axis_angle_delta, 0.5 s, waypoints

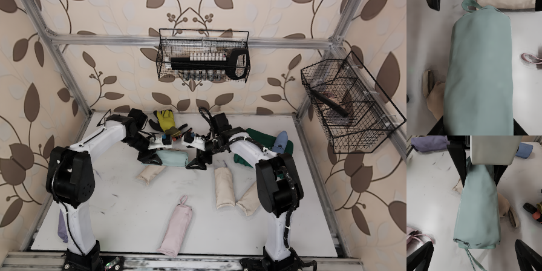R 371 -7 138, 0 81 -58, 100 0 0, 95. L 380 113 112, 0 -55 -83, -100 -2 1, 50. Camera -142 -67 885, 64 1 -77, 2 -100 0

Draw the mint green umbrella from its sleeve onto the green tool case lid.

right position: -0.1 1.6 -1.6; rotation: -0.26 0.93 -0.26 0.8
left position: -0.3 -0.5 1.4; rotation: -0.95 0.03 -0.30 4.1; gripper: 4.3
